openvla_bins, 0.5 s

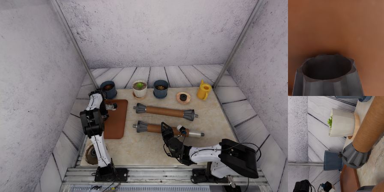R 128 197 817, -27 -64 72, 21 69 69, 44. L -330 154 1011, -13 67 73, 44 70 -57, 87. Camera 924, -5 -65 -76

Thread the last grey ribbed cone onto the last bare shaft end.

128 128 128 128 128 128 129 127 134 135 128 128 128 255
